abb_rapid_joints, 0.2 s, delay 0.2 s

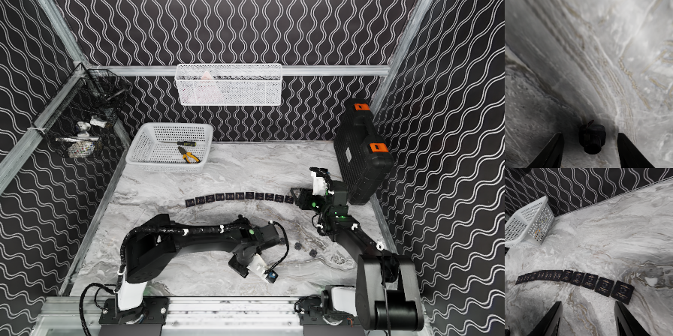R joints 0 74 32 13 -29 18, 362 -227 143, 76 47 -44, 23 -84 -50, 50. L joints -69 117 80 -53 -1 57, 139 -36 20, 0 2 -100, -82 57 1, 51. Camera -125 -62 879, 63 0 -78, 0 -100 0
T_ROB_R: MoveAbsJ [-0.1,74.2,31.5,13.5,-28.5,18.0], vmax, fine, tool0;
T_ROB_R: g_MoveTo 49.7;
T_ROB_L: MoveAbsJ [-69.1,116.7,79.9,-53.5,-0.5,57.0], vmax, fine, tool0;
T_ROB_L: g_MoveTo 50.9;

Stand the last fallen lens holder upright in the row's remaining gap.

T_ROB_R: g_MoveTo 50.2;
T_ROB_L: MoveAbsJ [-69.0,116.6,78.4,-52.3,-0.2,56.1], vmax, fine, tool0;
T_ROB_L: g_MoveTo 52.1;
